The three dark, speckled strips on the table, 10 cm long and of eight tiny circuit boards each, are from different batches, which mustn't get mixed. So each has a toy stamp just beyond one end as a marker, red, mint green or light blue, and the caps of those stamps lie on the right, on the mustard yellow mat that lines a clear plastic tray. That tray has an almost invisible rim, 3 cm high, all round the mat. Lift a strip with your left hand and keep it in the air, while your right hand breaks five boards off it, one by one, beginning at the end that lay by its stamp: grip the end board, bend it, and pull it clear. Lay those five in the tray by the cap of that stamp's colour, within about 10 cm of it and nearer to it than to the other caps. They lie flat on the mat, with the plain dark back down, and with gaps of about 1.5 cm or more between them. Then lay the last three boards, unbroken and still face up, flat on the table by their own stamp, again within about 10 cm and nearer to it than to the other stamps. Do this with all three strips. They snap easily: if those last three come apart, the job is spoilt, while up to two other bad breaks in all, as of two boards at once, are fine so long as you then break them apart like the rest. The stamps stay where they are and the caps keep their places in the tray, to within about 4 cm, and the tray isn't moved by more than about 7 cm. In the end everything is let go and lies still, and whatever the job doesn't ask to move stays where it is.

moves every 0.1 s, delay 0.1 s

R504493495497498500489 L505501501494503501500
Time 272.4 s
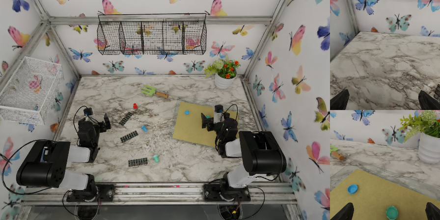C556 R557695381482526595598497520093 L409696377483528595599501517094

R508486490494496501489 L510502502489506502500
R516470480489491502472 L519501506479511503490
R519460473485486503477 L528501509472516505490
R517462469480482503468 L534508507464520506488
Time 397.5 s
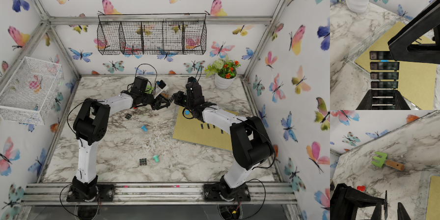C556 R512681399458553573582557506018 L503694394587547513528474408031

R497499500
R497499500
R497498500
R497498500501499501485
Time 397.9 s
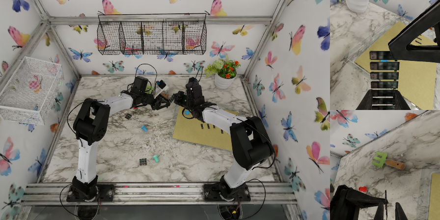C556 R512682399458553573580559503015 L503694394587547513528474408031

R497498500501499500485
R498498500
R498498500
R498499500
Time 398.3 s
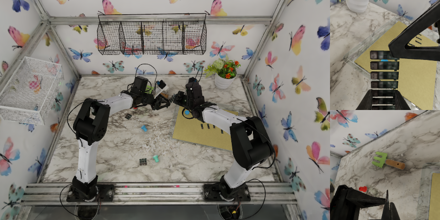C556 R512682399457553573580560503001 L503694394587547513528474408031

R498498501
R499498501495506510500
R499499501489513519500
R499499501483519528500
R499499501480522534500
R504491508488523530500
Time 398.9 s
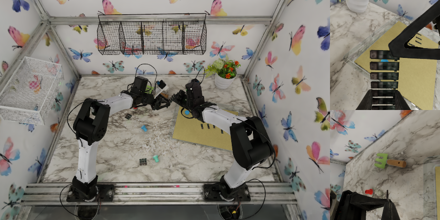C556 R512682399458553573570571489001 L503694394588547513528473408031

R509482516497523525500
R521489515501521518500 L501498501
R534496514503521515500 L501498501
R544521496494518511500
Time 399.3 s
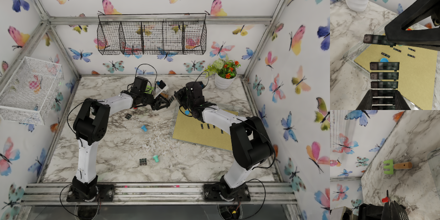C556 R513679401461548579548583473001 L502694394587547513528473408031

R550538480487516509500
R550543469482514508500
R545542464481511508500
R538542466482509508500
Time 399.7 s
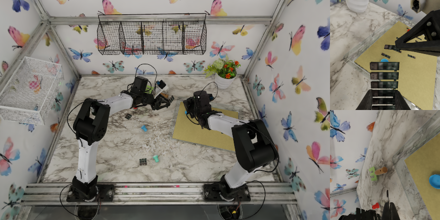C556 R527693395470557576537581454001 L503694394587547513528474408031

R533545467482507507500
R523543475486505505500
R516537483490504504500
R508529491495502503500
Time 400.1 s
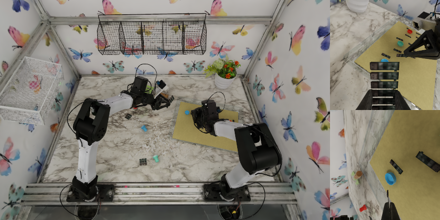C556 R537706385471568568529574439001 L503694394587547513528474408031

R506523496498502502500
R505512500
R505504502
R506501502
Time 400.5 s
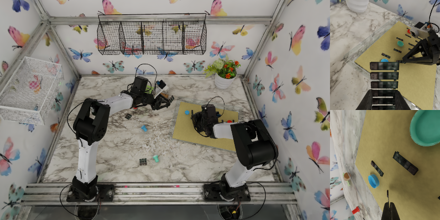C556 R537713383470569566528572436001 L503694394587547513528474408031

R506502500
R506504499
R507505499
R506504499
